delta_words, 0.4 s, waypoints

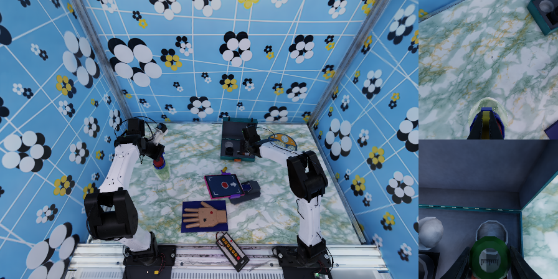R 208 822 638, 2 76 65, 100 0 -3, 45. L -221 693 508, 28 82 49, 86 1 -50, 8. Camera 883, 0 77 64, 100 0 0

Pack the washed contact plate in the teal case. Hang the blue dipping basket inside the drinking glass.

R right 3 up 7 away 14 tipaway 3 cw 2 close 45 L right 0 close 8
